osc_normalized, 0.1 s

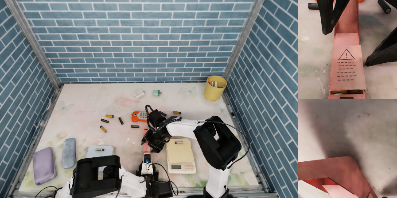R 264 -42 32, 1 44 -90, -47 -79 -39, 59. L 190 -36 15, 92 1 -40, 0 -100 -1, 32. Camera -143 -31 866, 66 -2 -75, -3 -100 1

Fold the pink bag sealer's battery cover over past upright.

[0.001, -0.001, -0.003, 0.000, 0.000, 0.000, -0.28, -0.003, 0.001, 0.000, 0.000, 0.000, 0.000, 1.00]
